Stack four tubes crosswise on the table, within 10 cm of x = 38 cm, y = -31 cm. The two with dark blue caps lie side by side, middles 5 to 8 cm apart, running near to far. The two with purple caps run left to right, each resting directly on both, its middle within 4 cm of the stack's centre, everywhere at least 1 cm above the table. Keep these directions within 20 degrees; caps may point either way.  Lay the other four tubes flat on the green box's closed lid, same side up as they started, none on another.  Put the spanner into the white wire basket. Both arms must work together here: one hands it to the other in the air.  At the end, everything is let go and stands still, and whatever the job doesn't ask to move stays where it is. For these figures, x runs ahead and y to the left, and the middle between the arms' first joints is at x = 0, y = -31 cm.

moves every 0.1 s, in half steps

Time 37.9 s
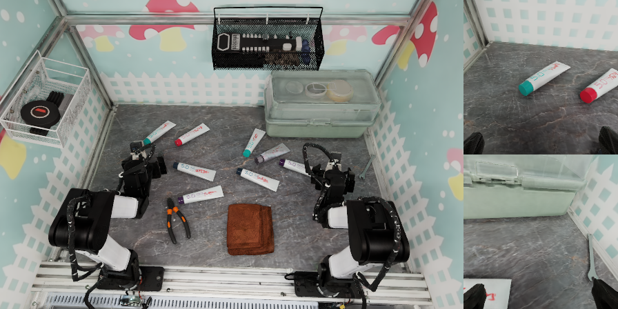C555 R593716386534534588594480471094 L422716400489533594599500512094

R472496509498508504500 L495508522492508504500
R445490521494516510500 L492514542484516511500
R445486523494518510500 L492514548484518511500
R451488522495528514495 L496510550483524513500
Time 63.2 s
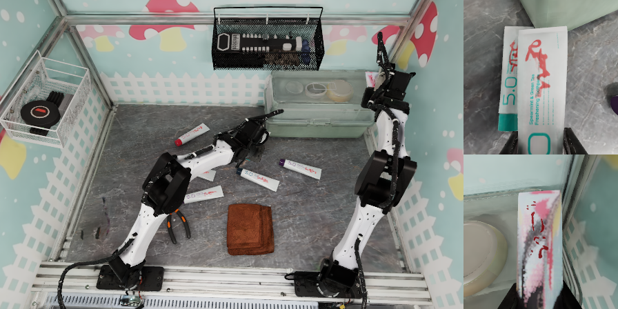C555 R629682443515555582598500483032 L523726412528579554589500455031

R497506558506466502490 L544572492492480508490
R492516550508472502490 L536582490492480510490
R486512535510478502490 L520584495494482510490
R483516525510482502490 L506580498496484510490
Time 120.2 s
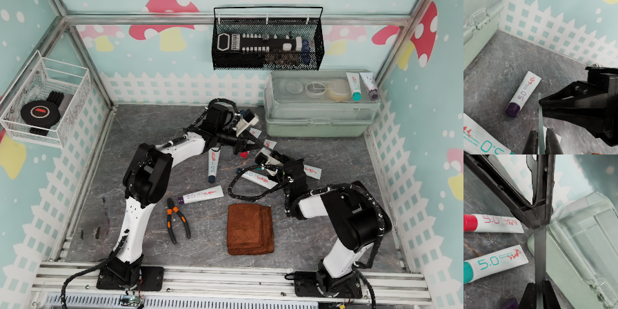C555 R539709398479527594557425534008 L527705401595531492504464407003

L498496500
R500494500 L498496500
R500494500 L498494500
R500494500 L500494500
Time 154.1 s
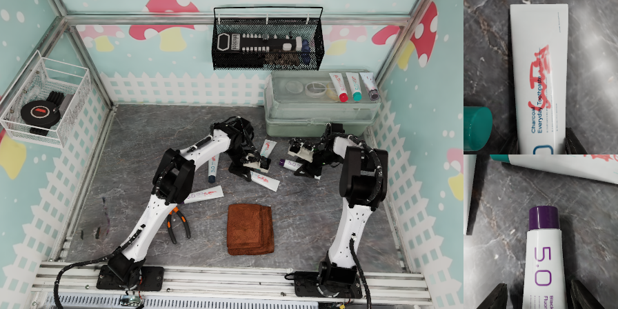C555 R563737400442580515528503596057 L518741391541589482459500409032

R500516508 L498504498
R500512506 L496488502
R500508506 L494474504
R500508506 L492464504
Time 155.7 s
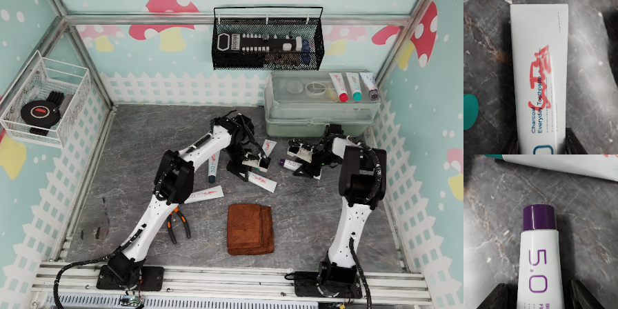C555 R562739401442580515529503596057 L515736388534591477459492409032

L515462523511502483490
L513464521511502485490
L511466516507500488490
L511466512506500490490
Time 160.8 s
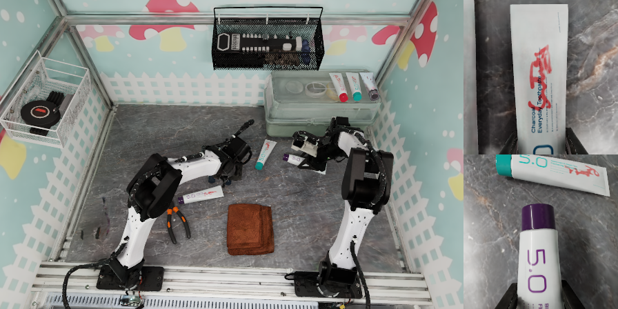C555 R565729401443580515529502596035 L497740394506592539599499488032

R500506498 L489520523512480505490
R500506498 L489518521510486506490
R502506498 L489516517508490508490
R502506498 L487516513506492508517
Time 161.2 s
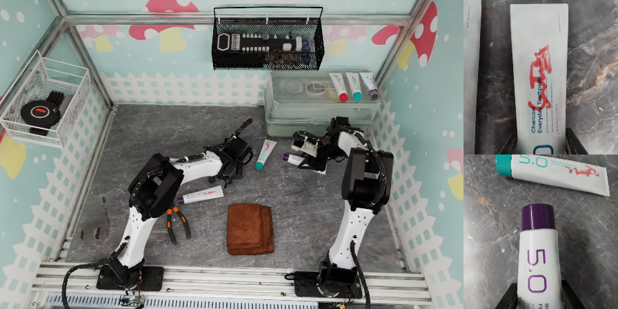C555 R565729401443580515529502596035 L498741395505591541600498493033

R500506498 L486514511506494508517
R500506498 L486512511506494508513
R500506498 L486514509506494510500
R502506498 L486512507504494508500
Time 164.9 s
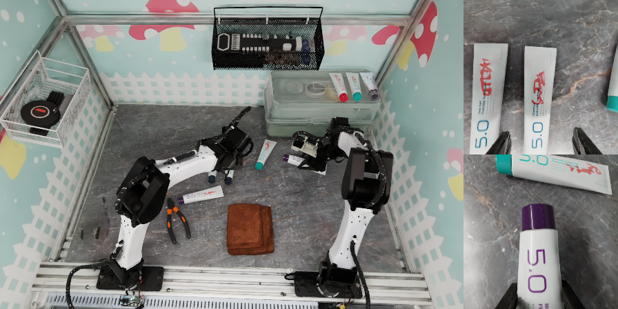C555 R565729400443581515529503596035 L498724397506586550600495496048

L498510498
L498508498
L498508498
L500506500
L500506500
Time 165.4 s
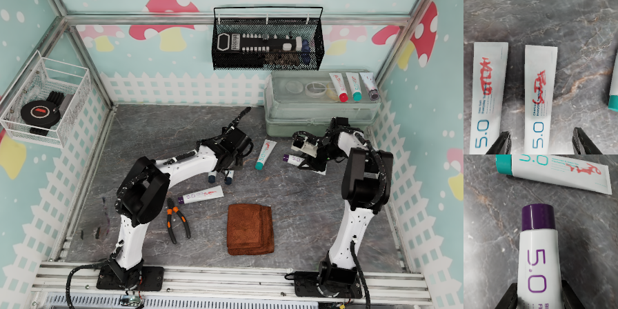C555 R565729400443581515529503596035 L497725397506586550600496496048

L500504500
hold
hold
hold
R480478501 L491486488500516496500
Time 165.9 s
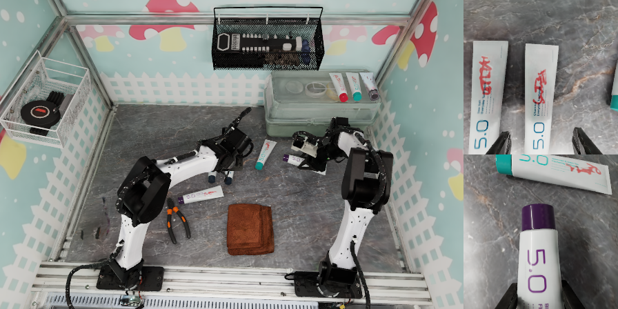C555 R565729400443581515529503596035 L497726397506587550600496496048

R460456500498496500490 L481472477502530494500
R462454500 L485466475502530492500
R442448503500494500490 L487444483507534486500
R432448507502496500490 L493438486513540479500
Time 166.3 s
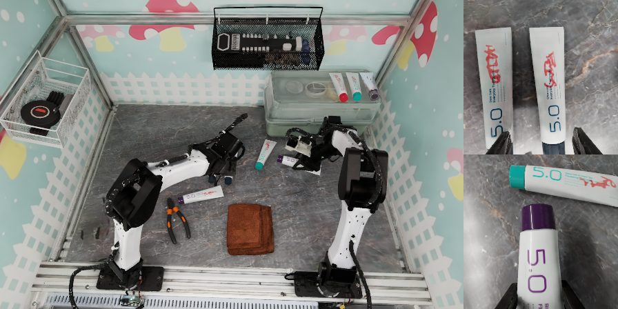C555 R558729399442581509527508596035 L492726392511588547599496483048

R432448507 L489450480511540481500
R422446510506496502490 L487456479509542484500
R422446512508496502490 L493456480511546483500
R431446517510498502490 L495460478511544485500
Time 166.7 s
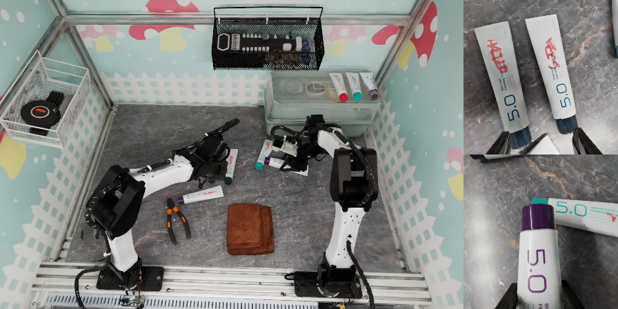C555 R545728397441581502523514596035 L486725388522587544594493467048

R425446520512496501490 L491460476513546485500
R421448524512496501490 L491458476513548485500
R427450523512496501490 L491460478513544485500
R421454524512496501490 L491460478513546485500
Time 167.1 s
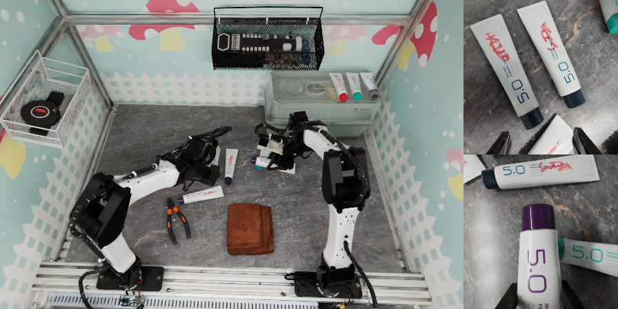C555 R532725396441581500519514597035 L481724384531585542587492451048

R419464520508496502490 L489464474513550487500
R425470520508498502490 L491466474513546487500
R421476520506498504490 L487468473514548489507
R419484518502498502490 L485468469514550489507
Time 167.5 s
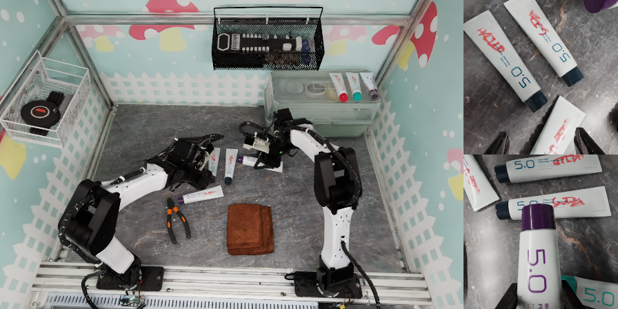C555 R520723396441581497515515598035 L476723381540584537576492436053

R425484520502498502490 L485470471514548489500
R419482518504496502490 L478474467514548491500
R417480514502496504490 L476480461512552493500
R423482514 L476482459510548494500
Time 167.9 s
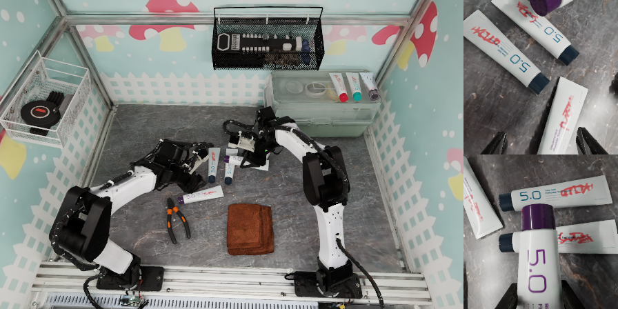C555 R507722397441580495512516598035 L469723378546583532563495423054

R420486512502496502490 L470486457508550496500
R422488510500496502490 L470490455508550496500
R426488511 L470492455508546496500
R446488509 L484490461506538494500
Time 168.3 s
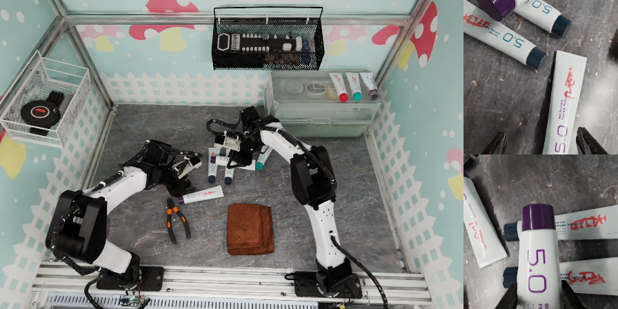C555 R495723396441580491509518598035 L462725374549583525549497413054

R460494508502500502490 L494492462506534492500
R467498514 L500494466506532492500
R467502518 L500500466504528492500
R469502513506498504490 L501498468504524492500
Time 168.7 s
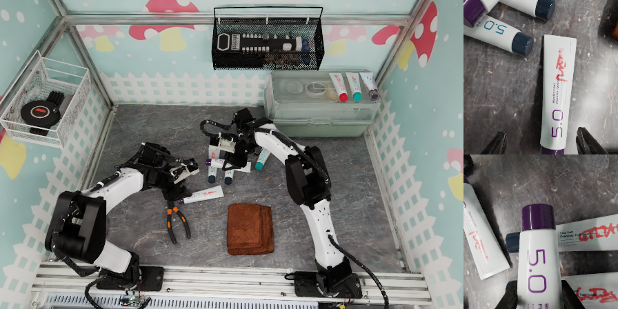C555 R492726395442580488510521597035 L459727371551584520538499408054

R469496515508498504490 L503496472504522492500
R469490519510498506490 L503494476502520492500
R469488519510498506490 L505494478502518490500
R469490519510498506490 L505496478502516490500
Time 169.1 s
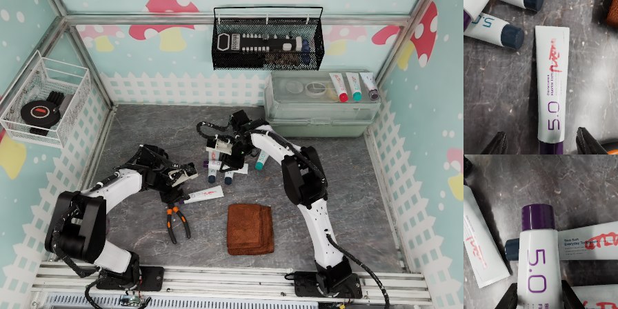C555 R489728395442580487509522597035 L458729369551584518532501405054

R469492519510498506490 L505498476500516490500
R475490519510498506490 L507494480500512490500
R479486519510498506490 L511490485500510490500
R483480519510498506490 L511488485500508490500
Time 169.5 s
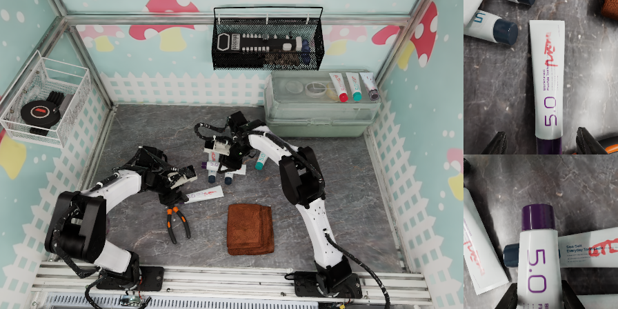C555 R488729395442580487508522597035 L457729368551584517529502404055

R483480519510498506490 L511488485497506488500
R485480519510498506490 L511488485497506488500
R487482517510498506490 L511488487497506488500
R489486513508498504490 L512488489498506490500
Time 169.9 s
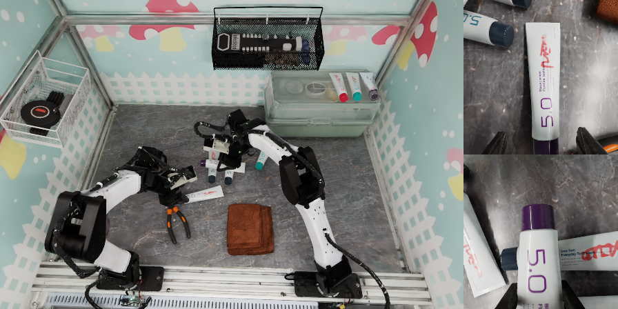C555 R487728397441580488508520598035 L458729367553583515527500404055

R490490508506498504490 L508490492500504494500
R492494506 L506492496
R496498504 L502492500
L502494500
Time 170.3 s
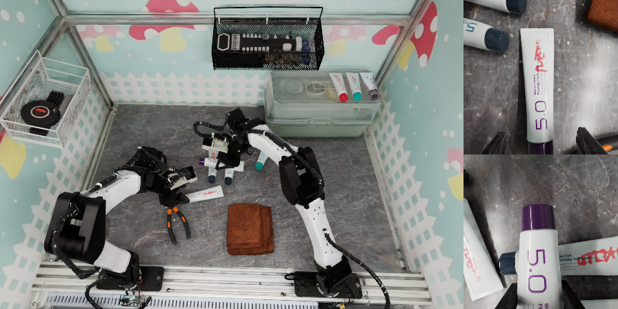C555 R486727397440579490507518598035 L459728366556582514526499403055

hold
hold
hold
hold
R500516500 L516524507
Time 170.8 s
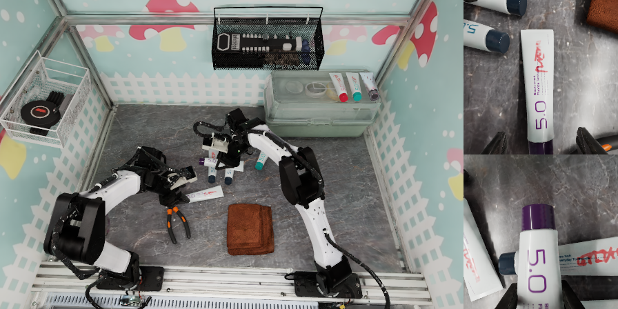C555 R485727398440579490507518598035 L459728366556582515526500403054

R500532500 L535548514
R502532498 L535548514
R504542494 L533552518
R506544492 L529544527502494502500
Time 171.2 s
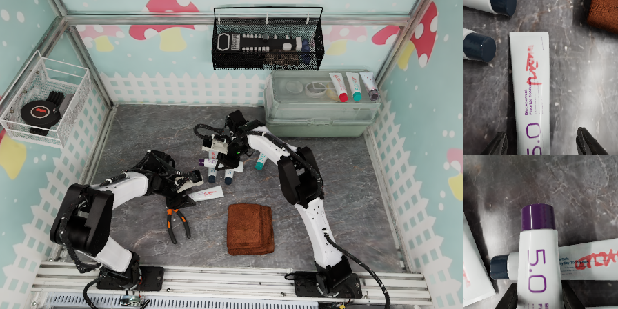C555 R485730398439579491507517598035 L464734366557582512524498403054

R504536492 L523540527504494502500
R506526492 L513536521502494502500
R504516492496500498514 L503526518504494502500
R506512492496500498510 L501522516502496502500
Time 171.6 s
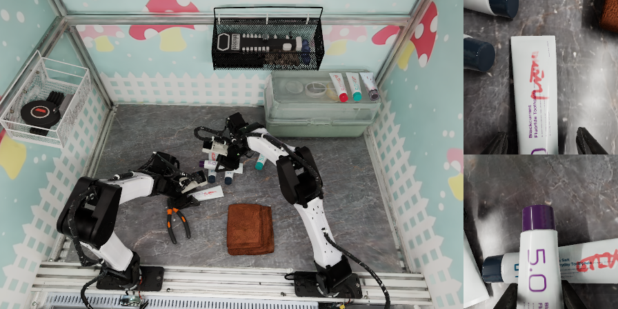C555 R485732399439579491507517598042 L467738368557581513524499403055

R506512492496500496507 L501524512
R506512490 L500524508
R506484494500500500500 L500520508
R504462496502500502500 L500516506
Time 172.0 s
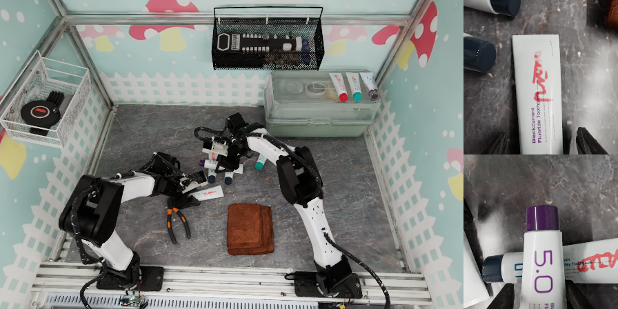C555 R485732398439579491507517598045 L467739369557581514524499403055

R504444498506500502500 L498516506
R504438500506500504500 L498516504500496504500
R502424502508500504500 L498516504498496504500
R502414504510500506500 L498514502
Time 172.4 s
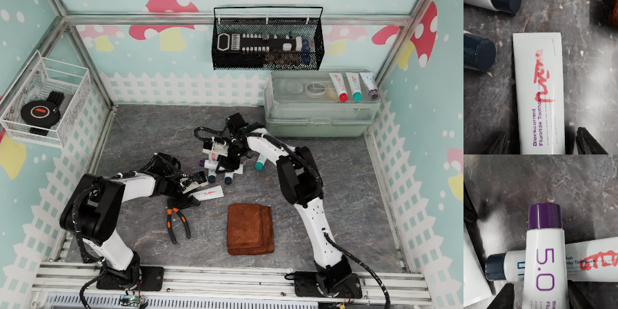C555 R485732398440579490507518598045 L467740369557581514525499403055

R502408508512500505500 L498508504
R502408508512500507500 L500502504
R502412508512502507500
R502418506510502506500
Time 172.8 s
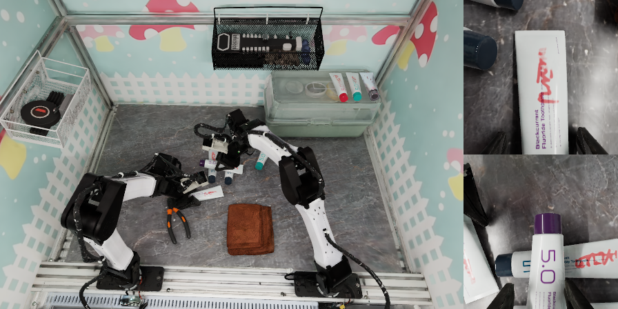C555 R485727398439579491506516599045 L467741369556582515526499403055

R502422506510502506500
R502424506510502506500
R504426506510502506500
R502430506510502506500
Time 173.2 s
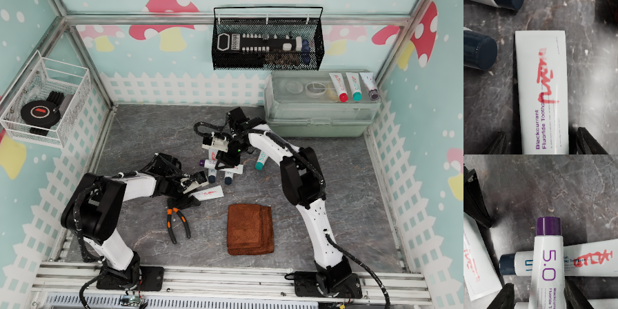C555 R485725398439579491506515599045 L467741369556582515526499403055

R502432506510502506500
R502436506510500506500
R502438506510502506500
R502438506510500506500
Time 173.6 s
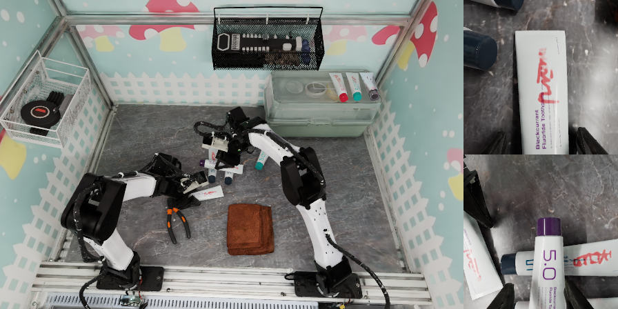C555 R485724398439579492506515599045 L467741369556582515526499403055

R500438506510502506500
R500444506508500506500
R500462506506500504500
R502488502
